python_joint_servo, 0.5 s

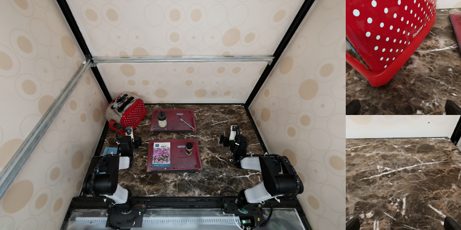R joints 3 90 23 44 7 1, 391 -310 89, 92 -9 -39, -9 -100 3, 94. L joints 2 91 23 40 -8 3, 384 339 73, 88 16 -45, 13 -99 -11, 94. Camera -105 66 907, 63 0 -77, 0 -100 0
right.servo_j([0.049, 1.563, 0.399, 0.764, 0.131, 0.012])
right.gripper.move(0.094)
left.servo_j([0.041, 1.580, 0.404, 0.701, -0.138, 0.051])
left.gripper.move(0.094)

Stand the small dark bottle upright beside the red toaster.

left.servo_j([-0.110, 1.457, 0.299, 0.691, -0.091, 0.048])
